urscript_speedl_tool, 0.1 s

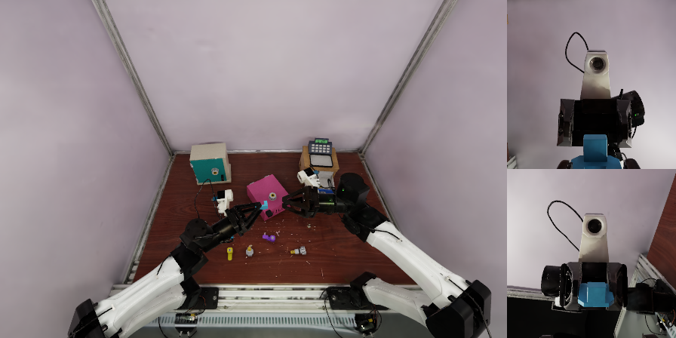R 92 542 321, -99 7 8, 9 98 19, 51. L 3 554 305, 85 -16 50, -9 -98 -18, 32. Camera 873, -1 77 64, 100 2 0

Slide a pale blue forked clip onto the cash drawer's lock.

speedl(in_tool([0.000, 0.000, 0.000, 0.00, 0.00, 0.00]), a=5) # right
rq_move(119) # right
speedl(in_tool([0.000, 0.004, 0.000, 0.00, 0.00, 0.00]), a=5) # left
rq_move(255) # left
